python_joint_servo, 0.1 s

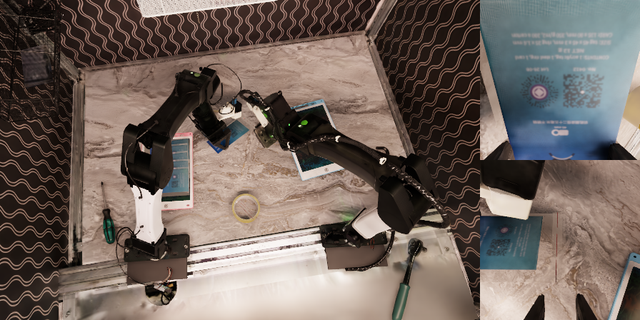R joints 40 95 68 -29 2 4, 332 -43 120, 45 31 -83, 57 -82 0, 26. L joints -24 125 103 -80 22 33, 317 94 78, -33 -26 -91, -74 -52 42, 75. Camera -25 36 918, 31 -1 -95, -7 -100 -2
right.servo_j([0.695, 1.662, 1.179, -0.498, 0.043, 0.064])
right.gripper.move(0.026)
left.servo_j([-0.423, 2.176, 1.800, -1.395, 0.387, 0.571])
left.gripper.move(0.075)

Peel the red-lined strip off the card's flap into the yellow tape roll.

right.servo_j([0.704, 1.713, 1.194, -0.468, 0.053, 0.071])
left.gripper.move(0.062)
